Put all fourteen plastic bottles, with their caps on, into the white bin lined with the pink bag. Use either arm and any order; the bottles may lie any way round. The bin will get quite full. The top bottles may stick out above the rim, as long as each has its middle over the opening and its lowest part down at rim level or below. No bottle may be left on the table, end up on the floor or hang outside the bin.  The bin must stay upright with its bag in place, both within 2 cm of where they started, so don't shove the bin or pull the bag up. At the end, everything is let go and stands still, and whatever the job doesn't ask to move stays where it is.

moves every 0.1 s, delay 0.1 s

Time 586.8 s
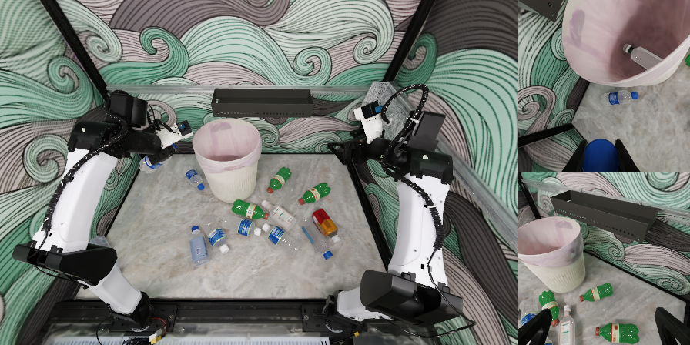C550 R557598366445536576581501558095 L430607371518568571547558433029

L545424518527498478500
L547433523525498478500
L546451532521497480500
L543461537518497481500
L532469534515496485500
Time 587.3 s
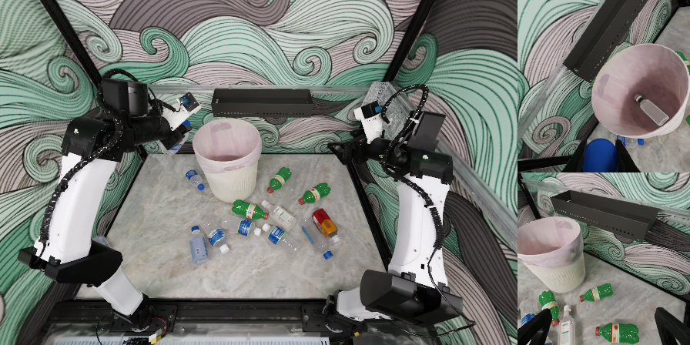C550 R557598366445536576581501558095 L448588373532545583560559445029

L529471533514495485500
L530471532514495485500
L532479534512495484500
L532489536509495484500
L525502538505493485500
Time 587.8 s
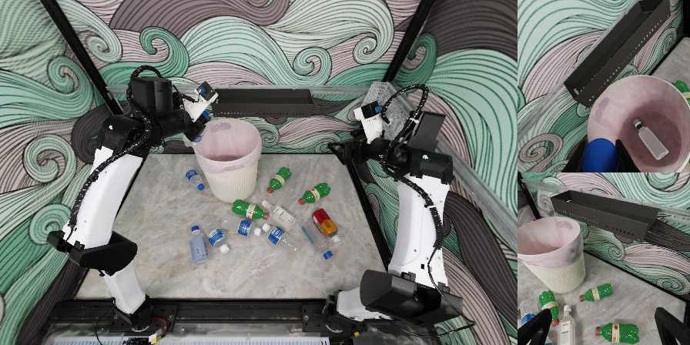C550 R557598366445536576581501558095 L459587382535538586569552449029

L521510540502492486500
L515505532503493489500
L512510531501493490500
L509511529500493489500
L509516531499492489500
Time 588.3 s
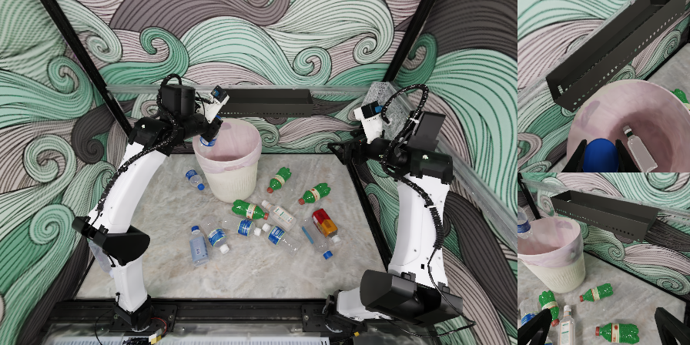C550 R557598366445536576581501558095 L463598390532543585576541450029

L507509527501493491500
L505514528500493492500
L504518528499492491500
L503523530497492491500
L503520528498493492500
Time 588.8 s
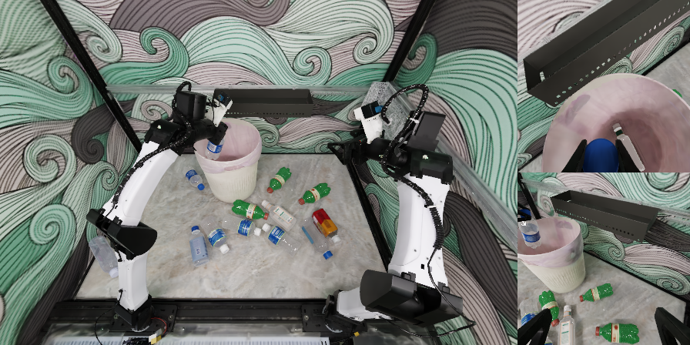C550 R557598366445536576581501558095 L465608395529549582582531452029

L501527530497492493500
L500529528496492493500
L500531528495492492500
L501526525497493494500
L500530525496493494500
